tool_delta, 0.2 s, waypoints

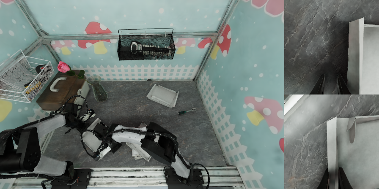R -193 774 200, -25 97 -5, -74 -16 66, 14. L -375 779 333, 18 96 22, 81 -2 -59, 18. Camera 796, 0 78 62, 100 0 0

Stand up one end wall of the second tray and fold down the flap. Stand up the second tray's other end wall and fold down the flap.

R501503496499500501496 L502517493501501500499
